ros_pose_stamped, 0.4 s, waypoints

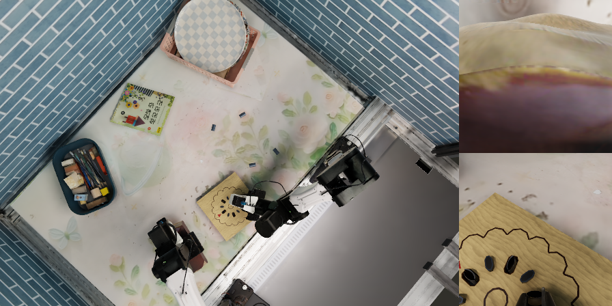R 200 -5 39, 78 29 -55, 37 -93 3, 12. L 240 222 97, -2 1 -100, -34 -94 -1, 74. Camera 239 -26 1283, 6 -7 -100, -80 -60 0
right_pose: {position: {x: 0.2005, y: -0.0049, z: 0.0394}, orientation: {x: -0.864, y: -0.171, z: -0.467, w: 0.077}}
right_gripper: {position: 0.0116}
left_pose: {position: {x: 0.2397, y: 0.2215, z: 0.0973}, orientation: {x: -0.985, y: 0.172, z: 0.012, w: 0.005}}
left_gripper: {position: 0.0743}

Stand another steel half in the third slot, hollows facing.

right_pose: {position: {x: 0.2005, y: -0.0049, z: 0.0374}, orientation: {x: -0.863, y: -0.169, z: -0.469, w: 0.074}}
right_gripper: {position: 0.0087}
left_pose: {position: {x: 0.2403, y: 0.2222, z: 0.0976}, orientation: {x: -0.985, y: 0.171, z: 0.013, w: 0.003}}
left_gripper: {position: 0.0340}
